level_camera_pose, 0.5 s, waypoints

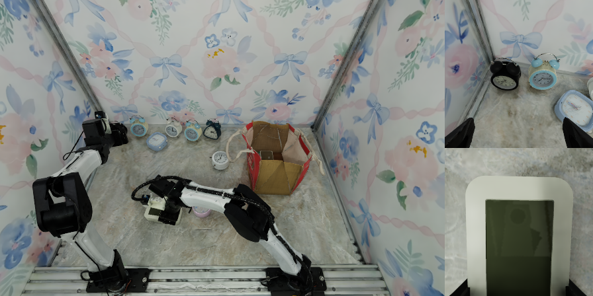R -213 850 344, -37 93 5, 13 -1 99, 70. L -474 699 640, -19 51 84, 97 -1 23, 91. Camera 877, 1 78 63, 100 -1 0
R447712336463593505513499599070 L382675410481551584597499523091

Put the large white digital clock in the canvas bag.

R450693337463592508517499598057 L382675410481551584597499523092
